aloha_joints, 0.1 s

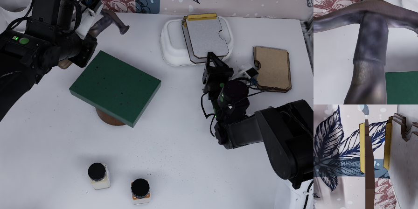R joints 17 121 47 73 10 89, 504 -174 128, 99 15 -1, -2 0 -100, 5. L joints -18 98 92 -38 -2 16, 456 156 245, 68 -19 -71, -47 -86 -22, 31. Camera -12 4 833, 45 -3 -89, 1 -100 4
[-0.313, 1.714, 1.613, -0.669, -0.034, 0.281, 0.36, 0.301, 2.103, 0.824, 1.278, 0.168, 1.562, 0.06]

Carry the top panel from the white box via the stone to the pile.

[-0.313, 1.714, 1.613, -0.669, -0.034, 0.281, 0.01, 0.341, 1.929, 0.737, 1.181, 0.071, 1.559, 0.00]
